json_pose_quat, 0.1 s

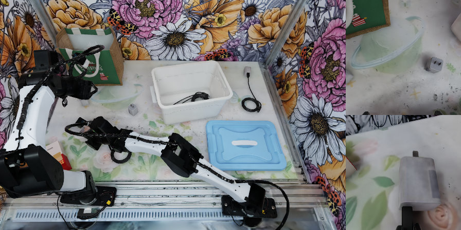R 246 387 22, 25 86 -45, 96 -28 1, 8. L 338 332 239, 62 -23 -75, -27 -96 7, 55. Camera -162 -7 844, 55 2 -83, 6 -100 2
{"right": {"position": [0.246, 0.387, 0.022], "rotation": [0.312, -0.679, -0.514, -0.420], "gripper": 0.008}, "left": {"position": [0.338, 0.332, 0.239], "rotation": [0.083, 0.929, -0.116, 0.342], "gripper": 0.055}}

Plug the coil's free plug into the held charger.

{"right": {"position": [0.257, 0.389, 0.013], "rotation": [0.302, -0.694, -0.491, -0.432], "gripper": 0.000}, "left": {"position": [0.342, 0.337, 0.247], "rotation": [0.055, 0.920, -0.118, 0.369], "gripper": 0.056}}
